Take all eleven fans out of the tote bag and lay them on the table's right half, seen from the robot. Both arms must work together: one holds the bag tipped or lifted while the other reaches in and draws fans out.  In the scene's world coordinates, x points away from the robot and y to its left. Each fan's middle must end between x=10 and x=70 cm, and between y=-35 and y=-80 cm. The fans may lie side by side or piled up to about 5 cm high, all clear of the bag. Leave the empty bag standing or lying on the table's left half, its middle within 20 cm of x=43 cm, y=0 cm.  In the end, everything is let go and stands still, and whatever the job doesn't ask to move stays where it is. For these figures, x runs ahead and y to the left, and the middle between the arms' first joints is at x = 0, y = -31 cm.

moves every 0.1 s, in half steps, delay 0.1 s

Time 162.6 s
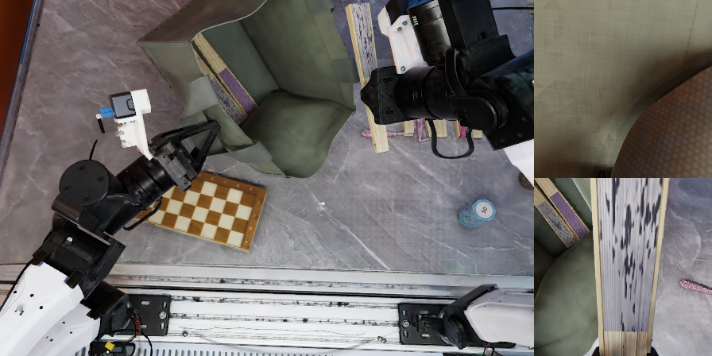C572 R543633326470584545595520525023 L484638316572503569545422456018

R564506528500504487490
R580514538497506483490
R565512531498506486490
R556516531498504486490
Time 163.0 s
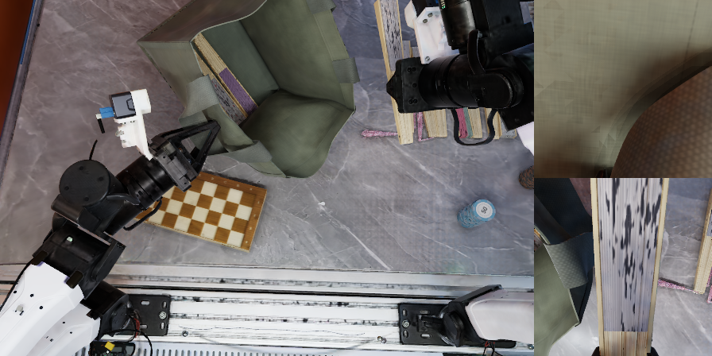C572 R552637331478587543597516519023 L484638316572503569545422456018

R554520535498504486490
R563532545494508484490
R553528538495508487490
R540536541495506487490
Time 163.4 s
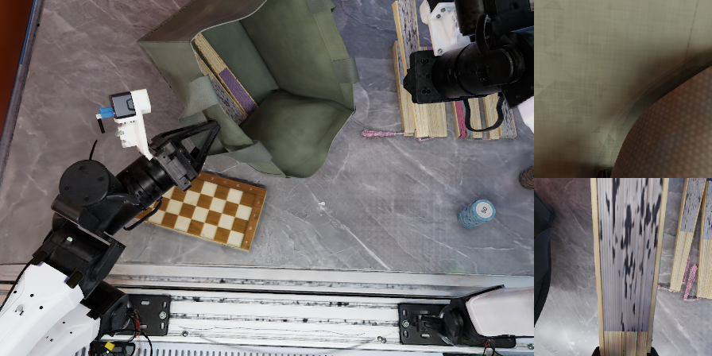C572 R560643336484591539598511514023 L484638316572503569545422456018

R530540543496506489490
R531554552494508488490
R527544546496506489490
R521550545495506491490
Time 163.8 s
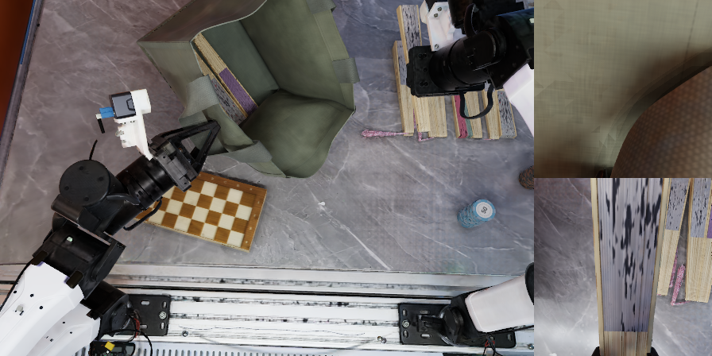C572 R562652342489594534599508510023 L484638316572503569545422456018

R513554544494506493490
R507566550493508492490
R510554540493508492490
R509554542494510493490
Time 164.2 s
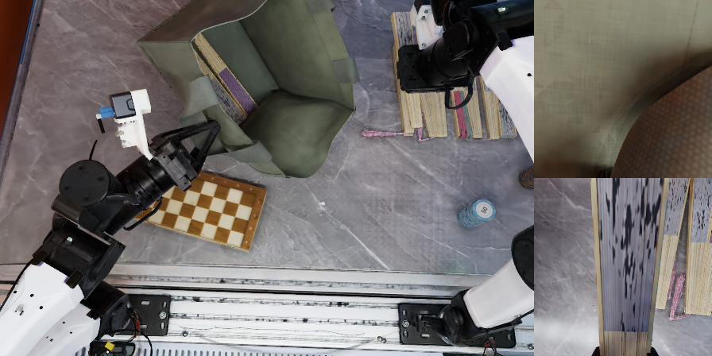C572 R562664347493596527600505507023 L484638316572503569545422456018

R507550545494512495490
R506558554494512495490
R505544546495510496490
R505546545496510494490
